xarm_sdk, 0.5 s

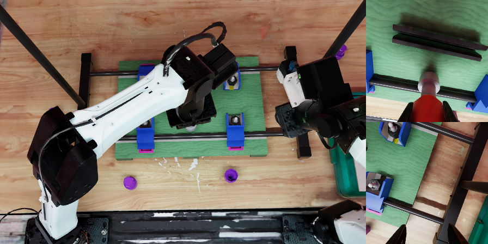R 248 -215 133, 36 13 -92, 34 -94 0, 49. L 249 7 95, -1 1 -100, 23 -97 -1, 30. Camera -7 3 846, 32 3 -95, -1 -100 -3
right.set_servo_cartesian([247.9, -214.8, 133.0, 179.9, -22.6, 20.1])
right.set_gripper_position(447)
left.set_servo_cartesian([249.3, 7.3, 94.7, -179.2, 0.6, 13.5])
left.set_gripper_position(271)

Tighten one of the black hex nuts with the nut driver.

right.set_servo_cartesian([248.2, -214.6, 133.2, 179.9, -22.7, 20.1])
left.set_servo_cartesian([246.2, 11.9, 116.1, -178.5, 0.8, 14.6])
left.set_gripper_position(156)
